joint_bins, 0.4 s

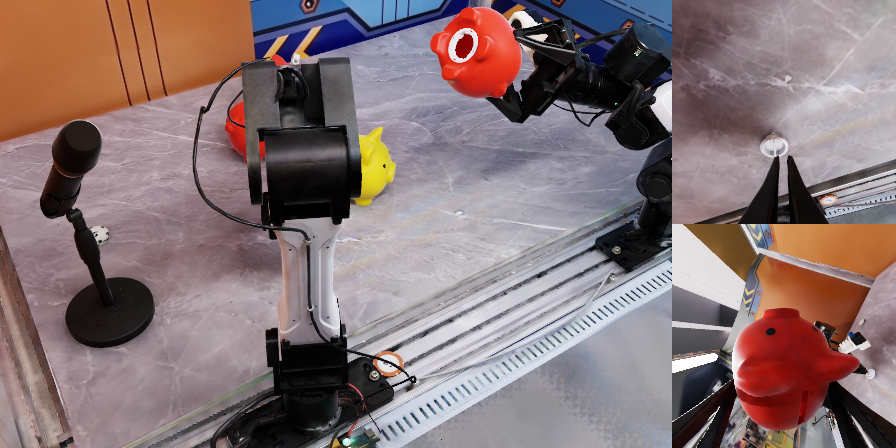R joints 26 55 6 75 -41 90, 176 -93 270, 31 89 33, 40 20 -89, 94. L joints -25 84 51 -56 4 1, 208 198 44, 0 -4 -100, -44 -90 4, 10. Camera -416 520 712, 64 -39 -66, -52 -86 0

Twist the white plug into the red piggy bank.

128 128 128 128 128 128 143 128 133 125 133 127 128 24
